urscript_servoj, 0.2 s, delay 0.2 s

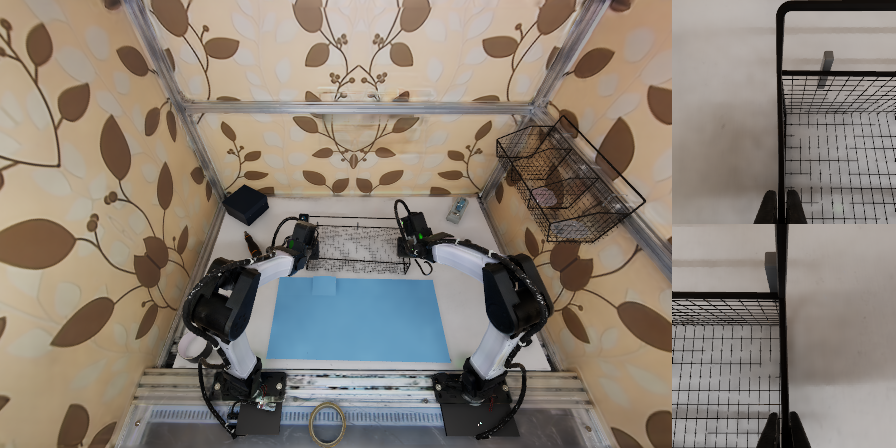R joints 21 103 65 -20 13 19, 418 -182 77, 57 -1 -82, -3 -100 -1, 3. L joints -23 100 55 -1 -14 -15, 424 170 82, 71 -3 -70, -3 -100 1, 3. Camera -134 60 880, 63 1 -77, 1 -100 0
servoj([0.3609, 1.7967, 1.1376, -0.3427, 0.2247, 0.3344]) # right
rq_move(246) # right
servoj([-0.4052, 1.7407, 0.9574, -0.0249, -0.2523, -0.2657]) # left
rq_move(246) # left

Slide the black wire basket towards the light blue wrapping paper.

servoj([0.3688, 1.8005, 1.1135, -0.2244, 0.2512, 0.3016]) # right
rq_move(255) # right
servoj([-0.4065, 1.7356, 0.9178, 0.0733, -0.2901, -0.2565]) # left
rq_move(255) # left
